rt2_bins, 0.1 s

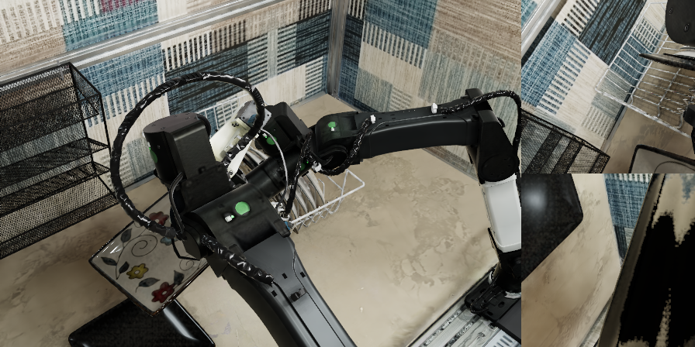R 336 167 250, 25 82 -52, 19 48 85, 12. L 299 201 432, 75 -57 -34, -64 -45 -62, 37. Camera -191 520 910, 57 -49 -66, -65 -76 1

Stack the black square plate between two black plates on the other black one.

0 126 135 122 127 125 126 255 130 125 131 120 135 132 156
